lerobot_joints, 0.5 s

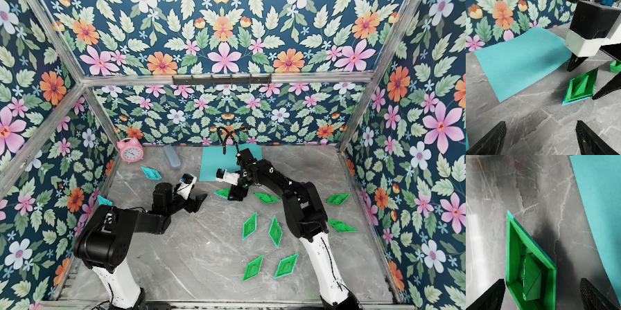R joints 29 140 113 -41 -23 -45, 454 18 36, 11 52 -85, 98 -21 -1, 75. L joints -10 106 38 41 26 10, 422 154 84, 71 -57 -41, -61 -79 4, 74. Camera -85 -24 910, 65 4 -76, 2 -100 -3
{"right_j1.pos": 29.0, "right_j2.pos": 139.6, "right_j3.pos": 113.2, "right_j4.pos": -41.4, "right_j5.pos": -23.2, "right_j6.pos": -44.5, "right_grip.pos": 81, "left_j1.pos": -10.4, "left_j2.pos": 105.7, "left_j3.pos": 38.3, "left_j4.pos": 40.9, "left_j5.pos": 26.3, "left_j6.pos": 9.6, "left_grip.pos": 79}

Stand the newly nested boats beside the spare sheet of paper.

{"right_j1.pos": 29.4, "right_j2.pos": 141.3, "right_j3.pos": 113.8, "right_j4.pos": -38.1, "right_j5.pos": -25.7, "right_j6.pos": -44.7, "right_grip.pos": 81, "left_j1.pos": -9.6, "left_j2.pos": 103.0, "left_j3.pos": 37.6, "left_j4.pos": 43.2, "left_j5.pos": 24.7, "left_j6.pos": 8.8, "left_grip.pos": 79}
